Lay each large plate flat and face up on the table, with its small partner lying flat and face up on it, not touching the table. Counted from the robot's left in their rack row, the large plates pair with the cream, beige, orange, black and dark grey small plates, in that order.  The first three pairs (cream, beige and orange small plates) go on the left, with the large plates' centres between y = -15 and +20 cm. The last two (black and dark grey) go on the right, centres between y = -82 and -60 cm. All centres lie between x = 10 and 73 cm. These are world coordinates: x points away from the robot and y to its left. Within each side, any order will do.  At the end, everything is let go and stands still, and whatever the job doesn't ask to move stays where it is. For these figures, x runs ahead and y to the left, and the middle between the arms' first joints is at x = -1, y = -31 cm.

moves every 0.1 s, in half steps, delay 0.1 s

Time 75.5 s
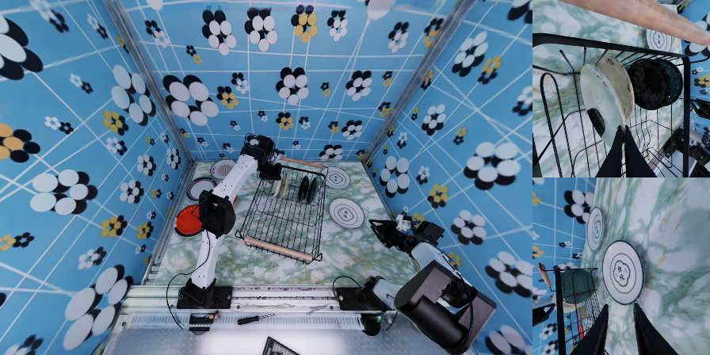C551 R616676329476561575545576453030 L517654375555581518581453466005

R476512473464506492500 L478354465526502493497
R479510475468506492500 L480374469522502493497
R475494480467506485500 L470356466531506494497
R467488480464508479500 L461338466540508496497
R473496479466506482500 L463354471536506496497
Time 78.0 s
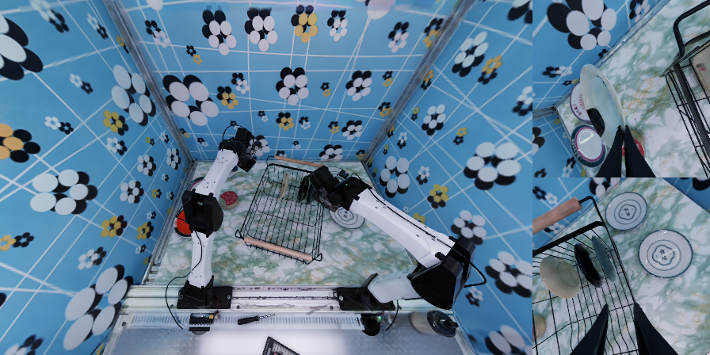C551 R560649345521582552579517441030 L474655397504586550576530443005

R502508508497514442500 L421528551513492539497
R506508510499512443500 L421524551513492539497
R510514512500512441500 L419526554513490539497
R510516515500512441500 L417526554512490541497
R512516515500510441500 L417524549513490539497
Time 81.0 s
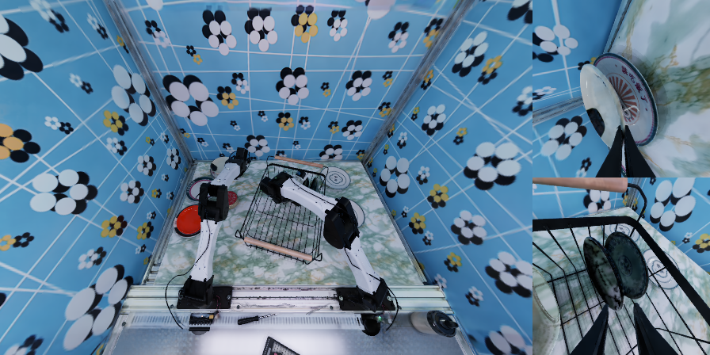C551 R545667361567558546569474432030 L444688418452570552548571449005

L505492496
L505492496
L505488498
L504484502
L503480504
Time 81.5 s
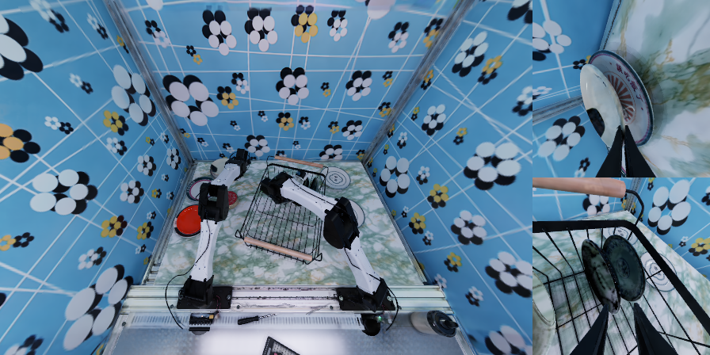C551 R545667361568557546568473432030 L444690417451571551548571448005

L503482504
L503486504
L501494503
hold
L502504501
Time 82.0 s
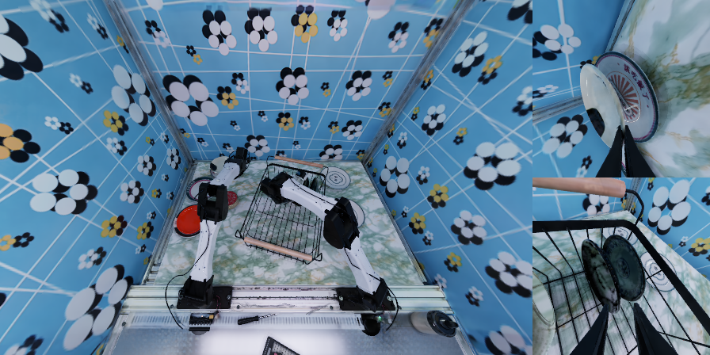C551 R545667361568557546568473432030 L444687417452570553549571450005

L502504501
L502504501
L502504501
L502504501
L502504501
L502504501
hold
R512510511494500494500 L509520500500500491497
R526522523489498487500 L518534500499500484497
R528528528492500489500 L515542501500500487497
R526534532498500495500 L507548499499500493497
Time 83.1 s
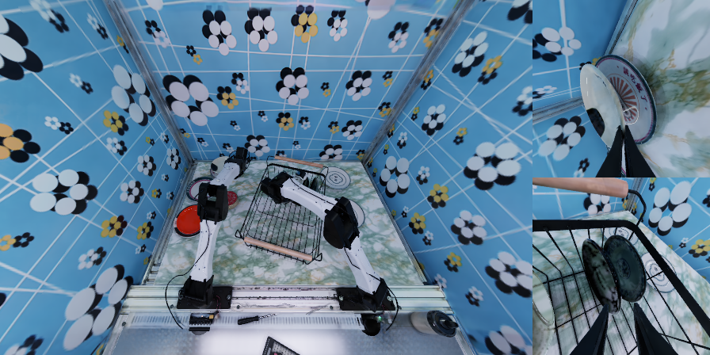C551 R546667362568557545569470434030 L445688418455571554552570451005

R523530521498502495500 L500546496494500499497
R515520510 L498540492493500501497
R507504508500500496494 L499530493493500501517
R508504506500500496494 L499530493493500501517
R508502506500500496490 L497528494493500501513
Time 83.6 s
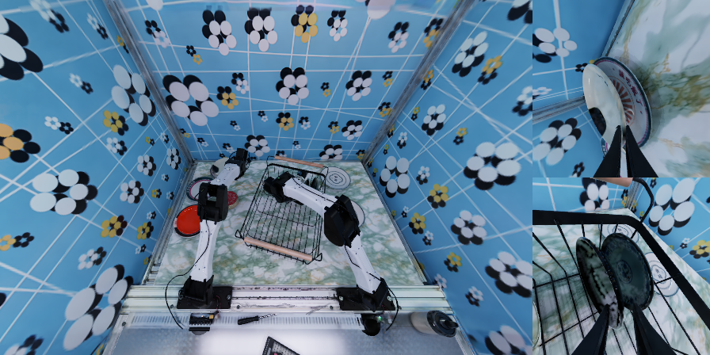C551 R549671364569557544568469434025 L446689418455572554553570451019

R509502505500502496493 L495526497492502502500
R509502505500502496478 L504522488493500501500
R509502505500502496481 L511518483496500500500
R509502505500500496495 L523508465493498501500
R504504505 L529494450493498501500
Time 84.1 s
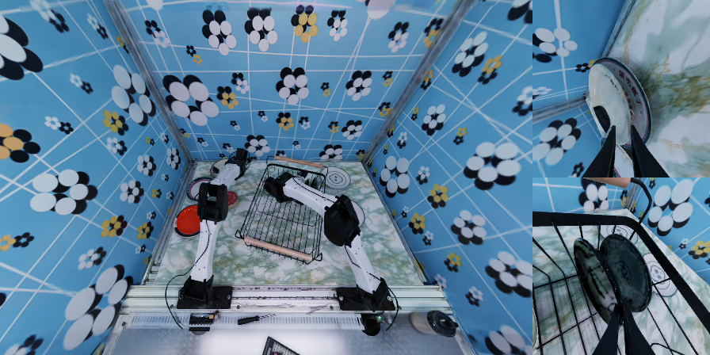C551 R549670364570557544568468433005 L446690417455572553553569451020

R506492501 L542466446495500497511
R511480497497500496500 L548448444498500492511
R514458482498500499496 L548446444496500486506
R518436471498500504496 L543456439493500483500
R522410459503502511496 L541474440488500480500
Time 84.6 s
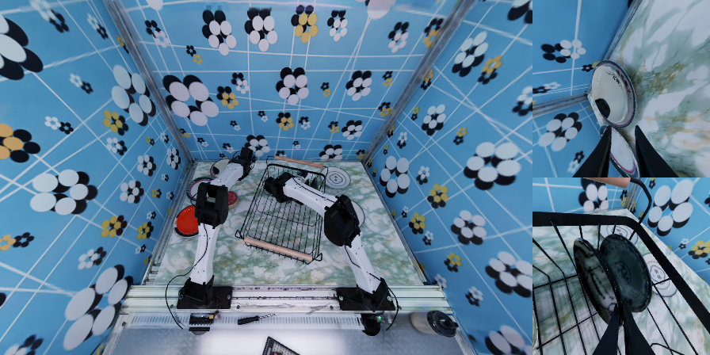C551 R549670364570557544567468433005 L455679410460572557557568454030

R526386451509502521496 L540486442486502479500
R522378450515502531496 L538492445486502479500
R522382458520502535496 L538494445484504478500
R522394462522500535496 L539492448486504479500
R523404465522500535496 L541488449487504477500
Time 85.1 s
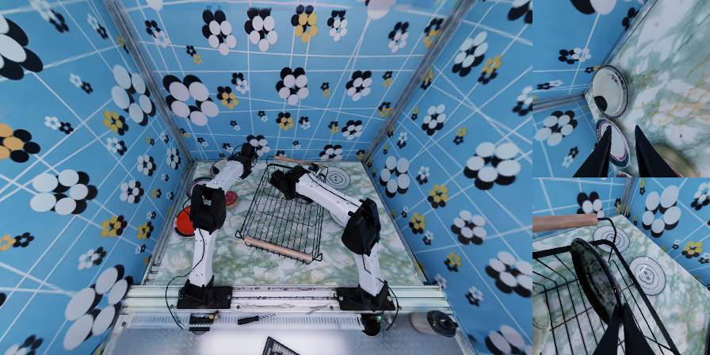C551 R555651356564561547570481431004 L462670404470576558565560454030

R513430475519500528496 L531498455486502484500
R521432482522500532496 L531496458487504482500
R533434484523502533496 L531496458487504482500
R546426481526502536496 L535488455488504480500
R556418489533506540496 L543480453488504476500
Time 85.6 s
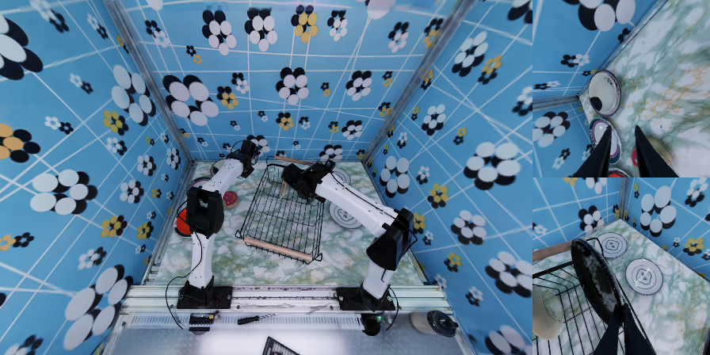C551 R563640352556564552570496429004 L467664400480578559572553454030

R559422495535506541496 L547480450489504474500
R558432501534506538496 L547484450487504473500
R558446515534508538496 L548486453487504473500
R558454524535508537496 L548488453486504470500
R557460530537508538496 L548492453485506472500
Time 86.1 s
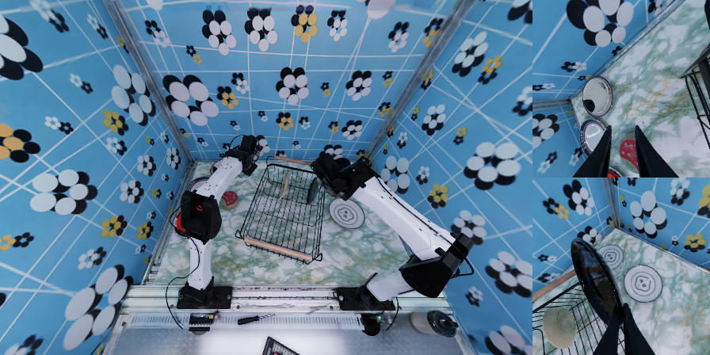C551 R580630350551564557562519424004 L475655395494580560579541454030

R556468539537508538496 L549490454486506470500
R553470546540508539496 L552490453486506470500
R550474551540508539496 L554494454486506470500
R543484559540506539496 L554500454485506472500
R537490567542504540496 L556506455484506471500
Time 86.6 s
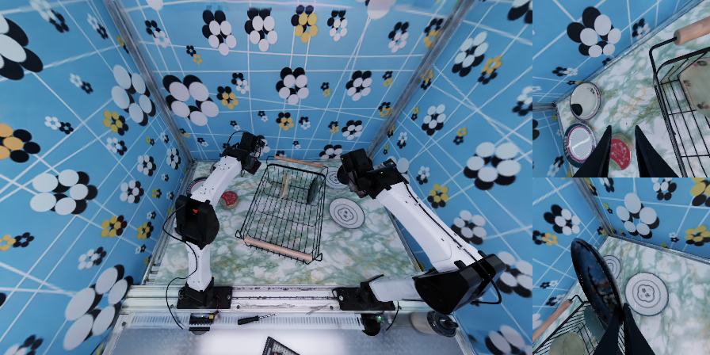C551 R597632354550566556546535418004 L484648390509579560584526453030

R531494571543504539496 L555510457483506473500
R520500574540500539496 L556514457483506473500
R512506581540496539496 L556516457483506473500
R505514584537494538496 L558514458484506471500
R496528588532490537496 L560516464485506472500
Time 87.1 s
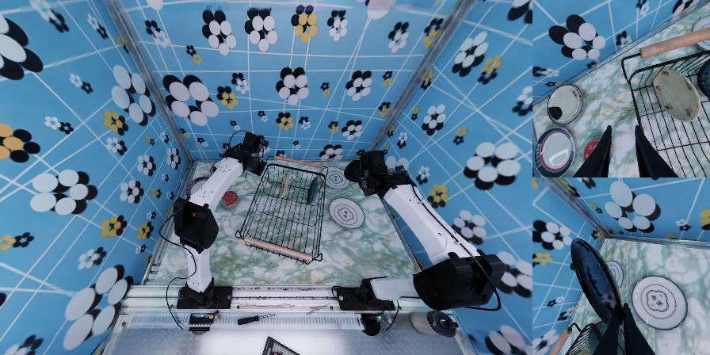C551 R608642362543569557532548418004 L493647385523580556587510451030

R488532591531486539496 L563514467486506470500
R484528589531486539496 L563516470486506470500
R482526590531482539496 L562520472486506470500
R476524592532480537496 L564524473486508470500
R474524592530478537496 L564524473486508470500
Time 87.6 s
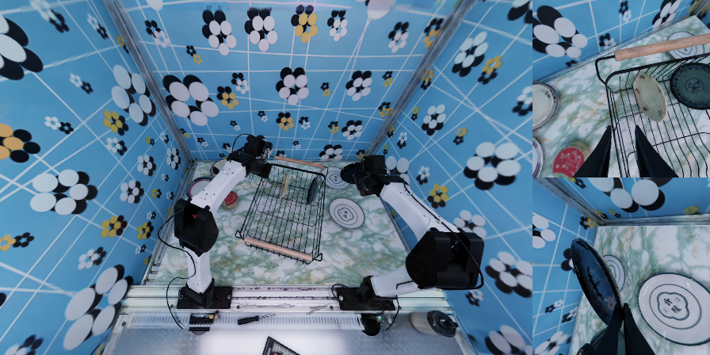C551 R611658371529576558524553418004 L502649381536578552587493451030

R472526591529476536496 L564526473485508472500
R472526591529476536496 L561528474485508472500
R473524590527476535496 L561528474486508475500
R473522590528474533496 L559536475486510475500
R473520590529474531496 L559538475486510475500
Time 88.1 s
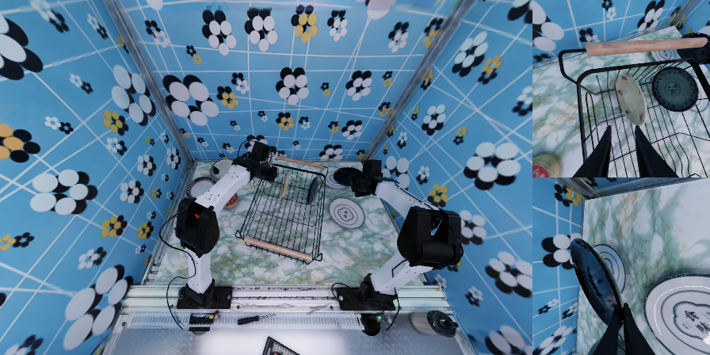C551 R611676379510582556518554418004 L512653378548575546584477451030

R475506591531474530496 L553540476485510476500
R476478584535476523496 L543532480487508482500
R478464584535478519496 L537532481488508485500
R479456582537480515496 L533536481488508489500
R483460579534482513496 L531542480487510491500
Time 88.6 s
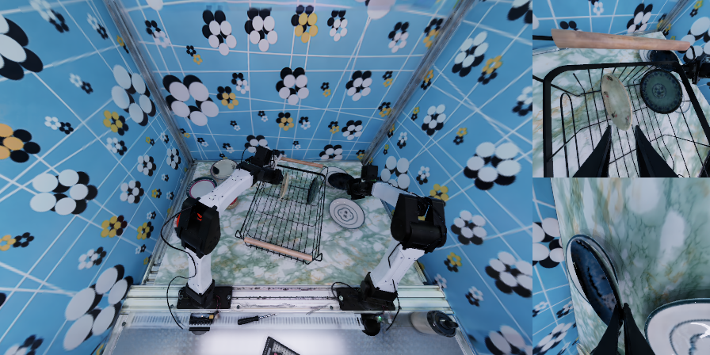C551 R610688384496583556516556418004 L517655375556571543581466451030

R483466570532484512496 L528542481488510493500
R484464564531484510496 L525544484488510493500
R485458562531484510496 L521548482488508496500
R485458558528486508496 L520550483488508498500
R486462556526486507496 L520550483488508498500
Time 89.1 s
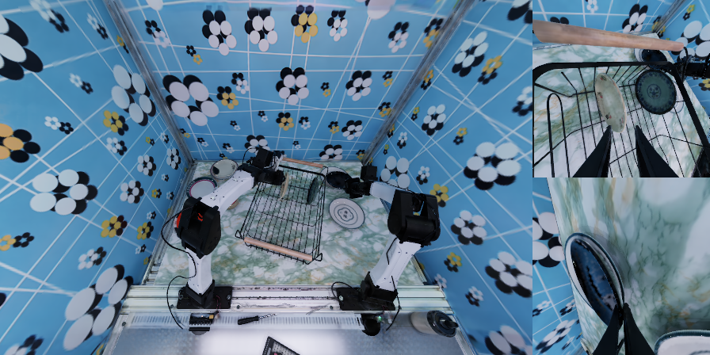C551 R610691388491581557515558420004 L520656374559570541579462451030

R486466552526486507496 L520548483488508498500
R485470549523486508496 L520550483488508498500
R486468543523488508496 L516552483487508500500
R486466540521488507496 L515550485488510501500
R486464535520490504496 L514548487488510501500
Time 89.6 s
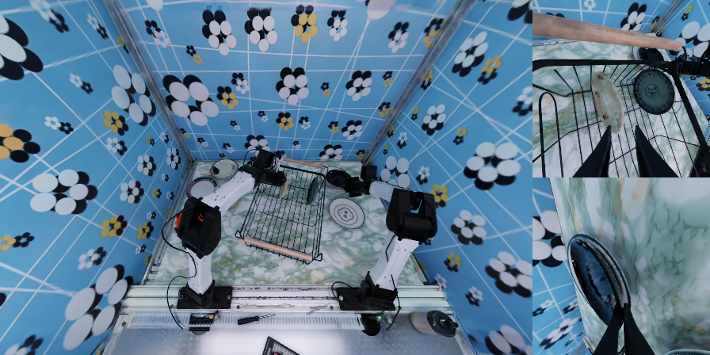C551 R610692391488580559515560422004 L521656374560569541578461451030

R485464533520490504496 L512548486488508501500
R485464533520490504496 L511548488488508501500
R485464533520490504496 L508546489489508503500
R487464534519490503496 L507534490492506502500
R489466530517492502496 L504516493
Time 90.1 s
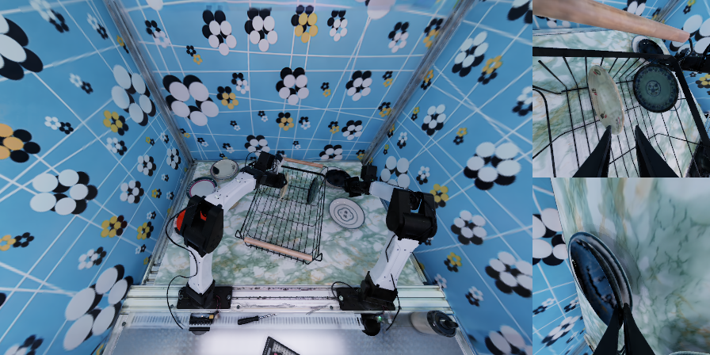C551 R609692392486579560516562423004 L522662373561571536577458452030

R493468526515494501496 L501502494
R497476519512496499496
R500486509507498499496
R500490504
R501494503
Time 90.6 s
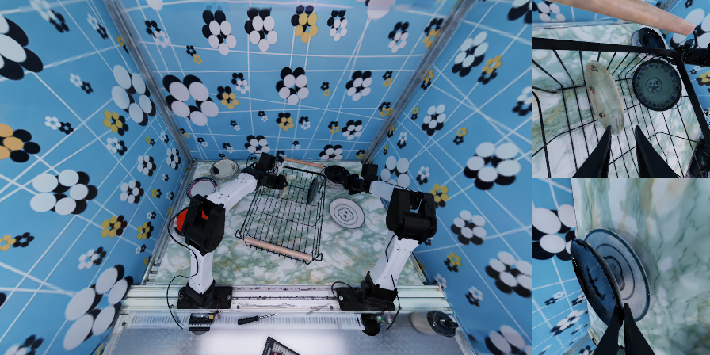C551 R608689395483574565517567428004 L523663372562571535576458450030

R500496500
R501496498
R503496499
R503496499
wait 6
R496510500497504501496 L512512511503500504500
R494522499495506502496 L527526521504502505500
R495530502497506501496 L534532525
R496538503 L533536527
R494542499 L520526522502500501500
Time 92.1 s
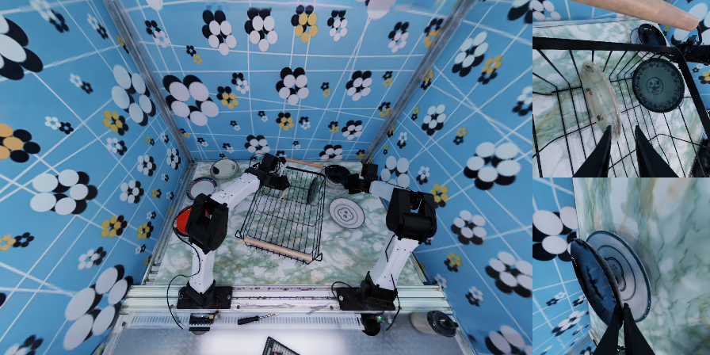C551 R609688396485573566517568429004 L526666372561572533576459449030

R493548492492502502496 L512512520
R492550485487502502516 L509500521505498498494
R493548483486502501516 L508498523505498498494
R491544486487502502513 L509498521505498498490
R492542489487502502500 L509498521505498498494
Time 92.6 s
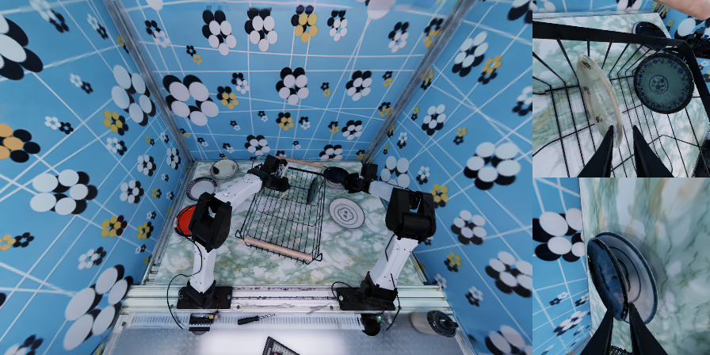C551 R609688397485572567517569430019 L527668373560573533576459449022

R495538479487502502500 L509502518505498498478
R497534471487502502500 L508504515504498497481
R499522450487500502500 L508498511502500492494
R503512429487500502500 L509494509499500488500
R500492419487500500509 L504488505498498490500
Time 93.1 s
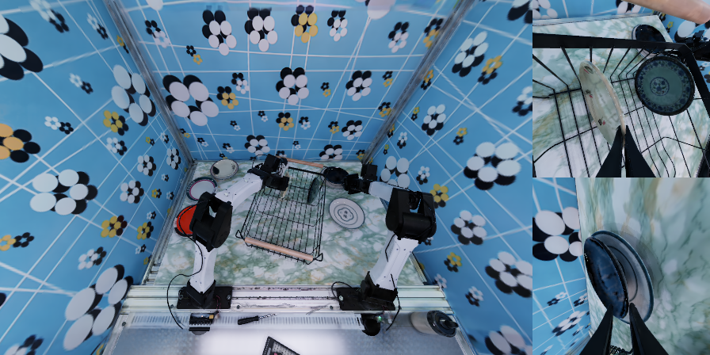C551 R608689393484574566517567428019 L527668374560573534576461448004

R503472422487500495509 L504482500498498492500
R496470426484500492505 L504462484494498494497
R489482422479500489500 L502440471493496496497
R485498422473500486500 L491414466499498497497
R480508426472500485500 L482394461509504500497
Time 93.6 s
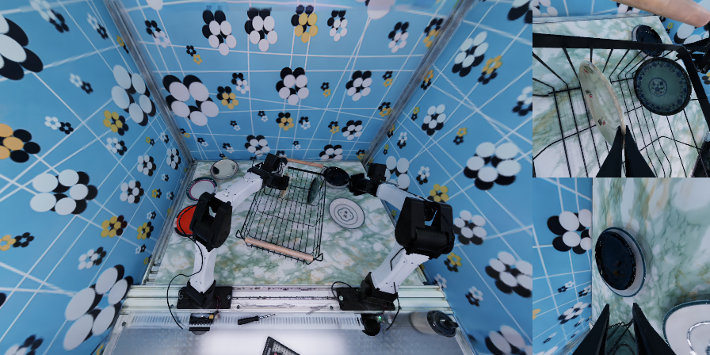C551 R608675385488573567521568430028 L527666373560574532577459451004

R477514433472498485500 L475380462518506500497
R475514437472498485500 L465364468529508502497
R478512439473500483500 L460362472535510503497
R477504440474500481500 L456368472536510505497
R485508451478500486500 L464402479528508506497
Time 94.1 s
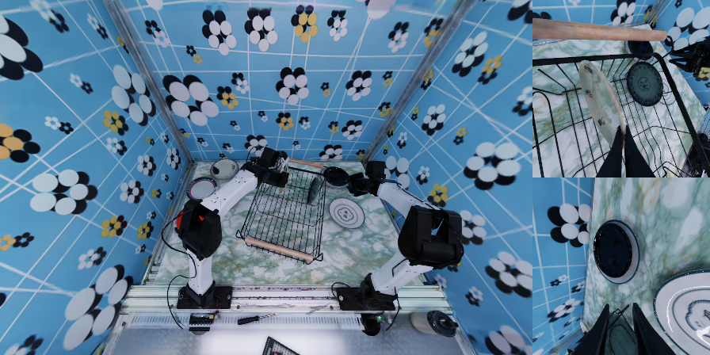C551 R603671379492578562529561427028 L523648368560570538575467443004

R486500454479500484500 L460408481530508507497
R487494457478500482500 L455404483534510509497
R480486457479498480500 L451396481538510509497
R470474455479496475500 L436386484547510514497
R467470451477496470500 L424388489552510516497
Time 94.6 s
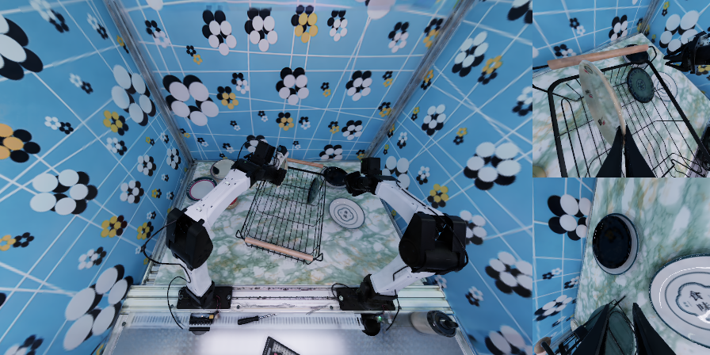C551 R598666376497581559536556425028 L519638366559567545573479435004

R462470448477496467500 L408418494550510524497
R463472446476496465500 L397448498548510530497
R468480449476498465500 L394482503535506532497
R474488455477498467500 L397498507529504531497
R480494460477500470500 L410498507525502525497
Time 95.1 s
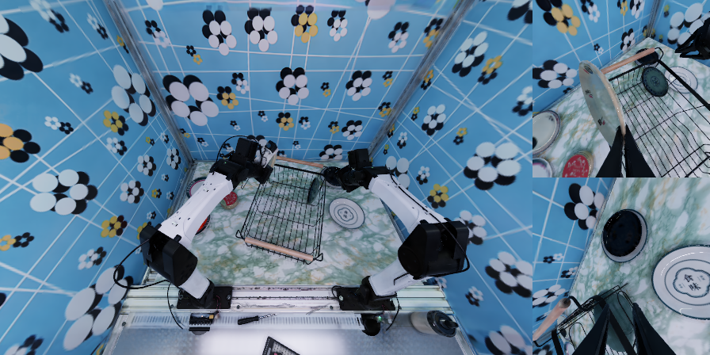C551 R585653373506582556551546427028 L501630366551564557571507430004

R487502461477500470500 L412504503523500526497
R486512463475500466500 L413502506523500526497
R486520463473500465500 L413500510524500527497
R482528466471500464500 L411504514523498526497
R484532467471500464500 L414508513522498527497
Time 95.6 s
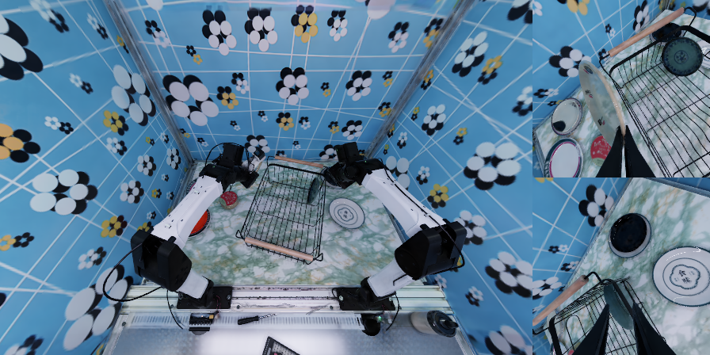C551 R577646371514582556560538430028 L485639368538570560569521431004

R486532467471500464500 L417510512520498526497
R487534468474502464500 L417512512517496527497
R489534469475502462500 L416512514516494529497
R489536469475502462500 L416512514516494529497
R490536472473502461500 L415514516514494530497
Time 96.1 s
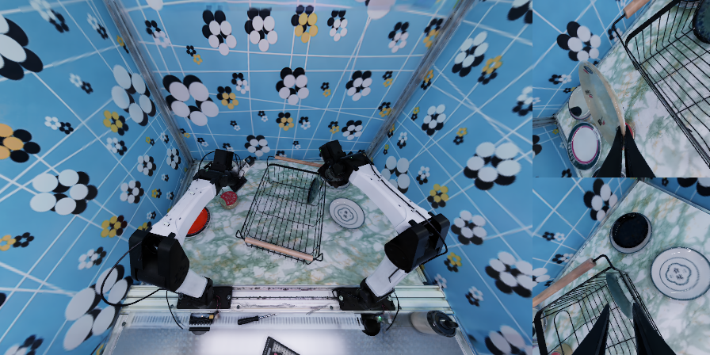C551 R568645369522582552569525432028 L470649370524575562566534433004

R492538473473502461500 L413520515512494529497
R493538471476502460500 L415522516511492531497
R496542469474500459500 L416532517508492532497
R498542470475500457500 L416538517504492531497
R501542473477502458500 L415542519502490530497
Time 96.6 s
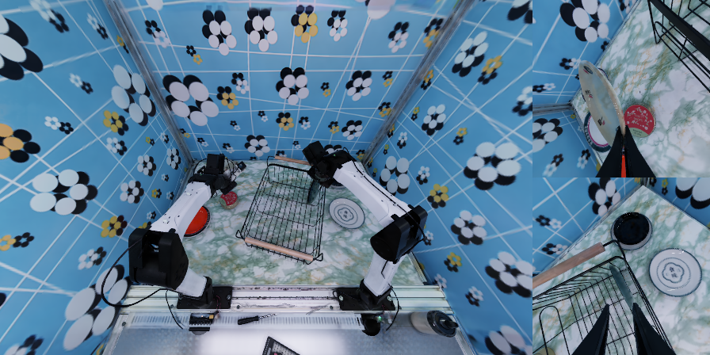C551 R560646368530582549575512434028 L455656372508577563562546437004

R503544472477502458500 L411546518502488530497
R505546469475502457500 L412548517501488532497
R509544471476502456500 L415544516499490531497
R511546472478500457500 L415544516500490530497
R513548471478500457500 L414546513498488529497
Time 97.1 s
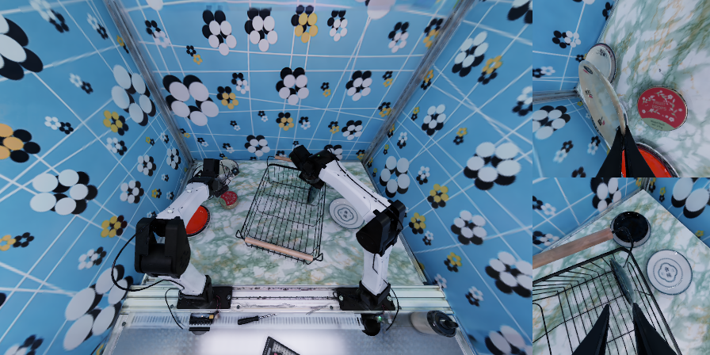C551 R555649367539580545578498437028 L441668375491580560557553438004

R517548473477500458500 L415546511498488529497
R520548475477502458500 L415546511498488529497
R525548475477502458500 L420540510498488529497
R528544472477504458500 L426534508500488525497
R528540472479504459500 L435526507501488523497
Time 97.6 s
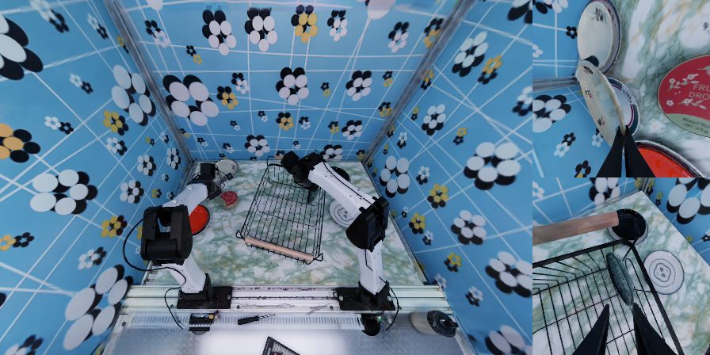C551 R553655366547578541578485439028 L427678377475580555553559438004

R527530474482504466500 L451512503502492517497
R529532475482502466500 L459510501501492514497
R531532476484502467500 L462510498500492513497
R530534477484502467500 L463514496498492512497
R528536477481502467500 L465516493499492511497
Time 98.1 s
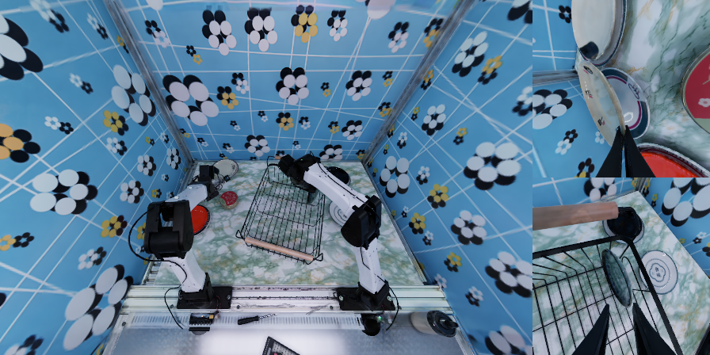C551 R554656365551577538577479440028 L422683378468579553550562439004

R528538477481502467500 L467510494499492511497
R527536476481502467500 L469508495500492509497
R527532476483502468500 L469510495500494509497
R527528476485502469500 L469510495500494509497
R527524478485502472500 L472504494500494509497
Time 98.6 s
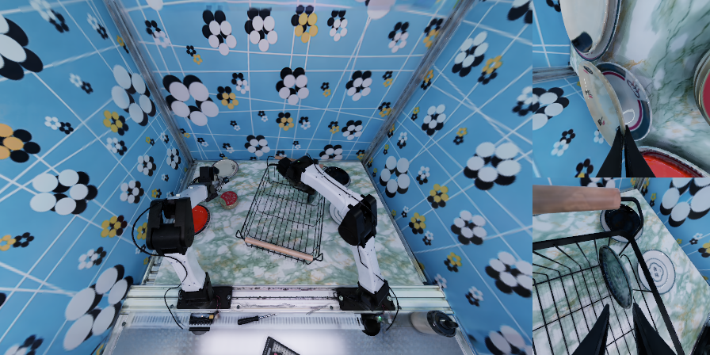C551 R554660365554576536576473441028 L419685378465578551548562438004

R527522478485502472500 L477500492501494507497
R527522478485502472500 L481498492500494504497
R526522480487502473500 L481498492500494504497
R526520480487502473500 L483498493500494504497
R524518481488502476500 L483498493500494504497
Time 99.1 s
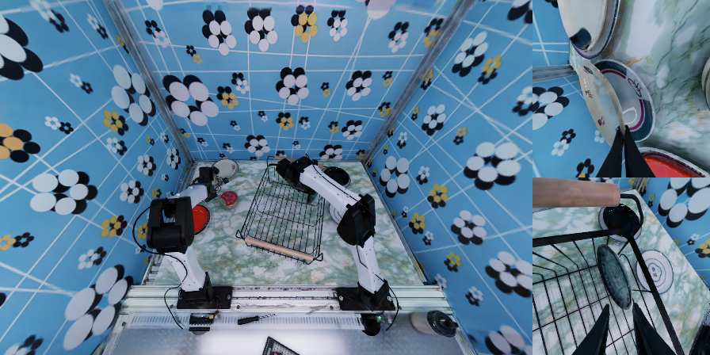C551 R555661364558574534575469441028 L418686378464578551548563438004

R521510482489502483500 L485498494501496503497
R516502486492500489500 L489498494
R512498490497500494500 L496498495
R506498494 L499498497
R503500495 L502496501
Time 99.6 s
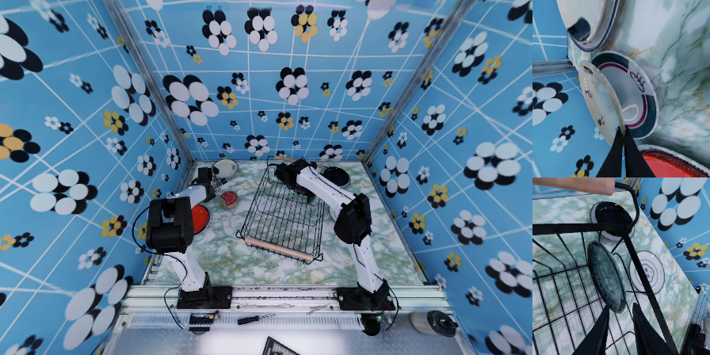C551 R557663363564571531572461442028 L416686377461578550548563439004

L502494501
L502494501
R497496501 L502494501
R497494501 L502494501
R497494501 L502494501
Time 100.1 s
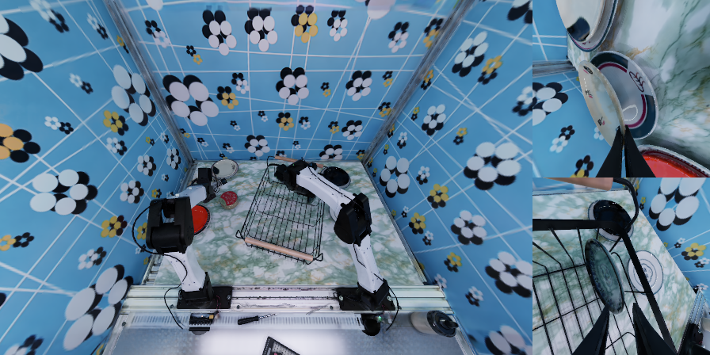C551 R557663362564570531571460442028 L416686377461578550548563439004

R497494501 L502494501
R498494499 L502494501
R500494500 L502494501
R500494500 L502494501
R513506509496498498500 L500504500502496501497
R528518519494496494500 L498516499501492503497
R532526521496496495500 L499526502502494501497
R531528523499500497500 L500534504
R526512516501502498500 L500536500
R518500509 L501538494496496500497
R513496505 L501538494494496499517
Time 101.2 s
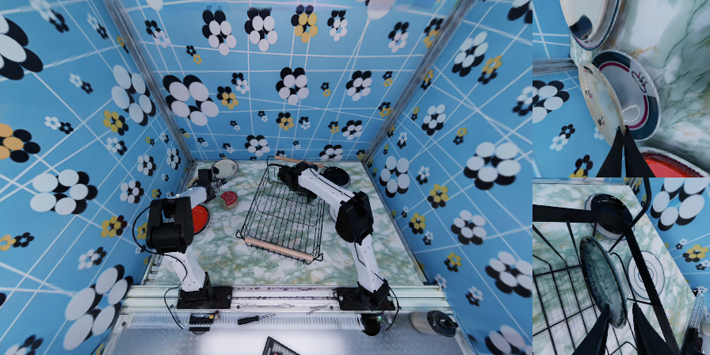C551 R560668364565570529571457444028 L416687378460576551548565441004

R512494504 L500536496494498499517
R510494507501500498490 L499538502494498499513
R511496506501500498490 L497546505494498499500
R511494506501500498476 L506546492492498498500
R511494506501500498481 L514540478492496498500
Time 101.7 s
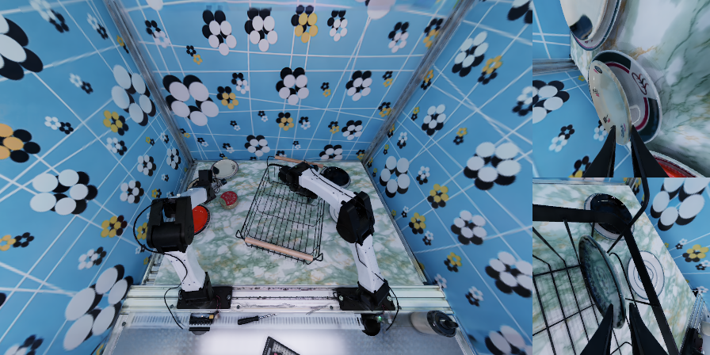C551 R561668363565570529571457444006 L416689378460575552548566442020

R508496506500500500494 L526522459489496499500
R500498504 L534504444489494499500
R504486497500500500500 L540476442490496497500
R506474492496500495500 L537460438490496497500
R508454481500502504496 L528452438485496499500
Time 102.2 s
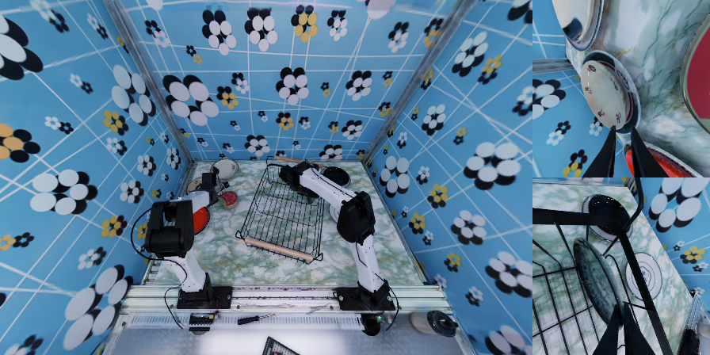C551 R562667363566569529571455445005 L421684372460575552548566442020

R505434473504504514496 L524454433479496498500
R499404468515502528496 L520452441476496499500
R492384464523500537496 L516442452479496498500
R497388462525500538496 L511456472487498500500
R501404469524500535496 L507480483491498500500
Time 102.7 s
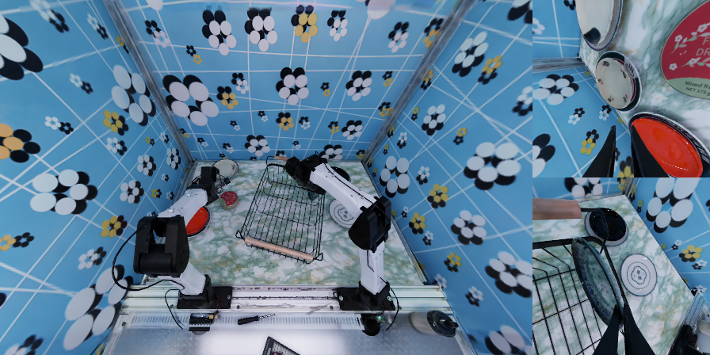C551 R564650359557574535575470441005 L424671367460576551548565441020

R502428474520498531496 L505504491494498499500
R510446476518498530496 L506514494492498498500
R521452477520500531496 L506514494492498498500
R529452479522502532496 L506514494492498498500
R539458482525502534496 L506514494492498498500
